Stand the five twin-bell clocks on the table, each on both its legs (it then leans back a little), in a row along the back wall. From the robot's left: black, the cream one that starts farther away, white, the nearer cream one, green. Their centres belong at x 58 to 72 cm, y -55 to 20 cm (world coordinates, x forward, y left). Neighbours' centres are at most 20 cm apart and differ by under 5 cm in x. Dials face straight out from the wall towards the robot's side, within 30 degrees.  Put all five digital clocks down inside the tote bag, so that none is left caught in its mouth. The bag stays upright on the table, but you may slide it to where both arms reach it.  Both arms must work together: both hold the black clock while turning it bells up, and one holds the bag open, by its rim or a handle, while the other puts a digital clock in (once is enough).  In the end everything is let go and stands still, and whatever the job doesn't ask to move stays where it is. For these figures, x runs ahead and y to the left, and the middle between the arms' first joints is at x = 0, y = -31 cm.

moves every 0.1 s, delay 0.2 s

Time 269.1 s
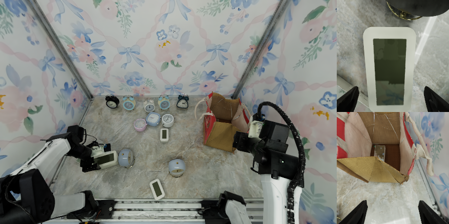C551 R582634324518574565597499475071 L407686316521598505531499405091

L491494499500500505500
L492494499500500504500
L492495499500500504500
L492495499500500504500
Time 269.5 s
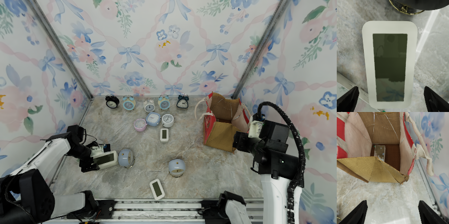C551 R582634324518574565597499475071 L406686316519598505531499405091

L493495500500500503500
L495496500
L497497500
hold
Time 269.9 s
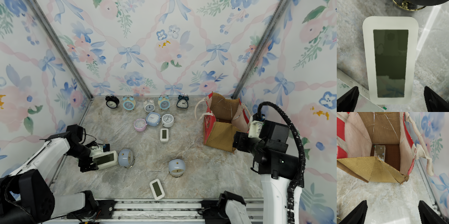C551 R582634324518574565597499475071 L404685316516599504531499405091

hold
hold
hold
L504500502501500498500
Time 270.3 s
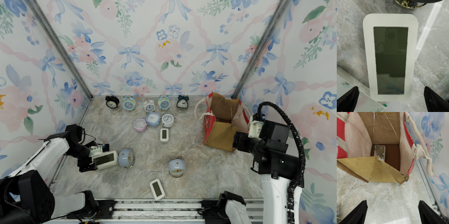C551 R582634324518574565597499475071 L404685316515599504531499405091

L508500503502500495500
L513500505503500492500
L517500506504500490500
L517500506504500490500
L517501506504500490500
L516502505503500491500
L516502505503500491500
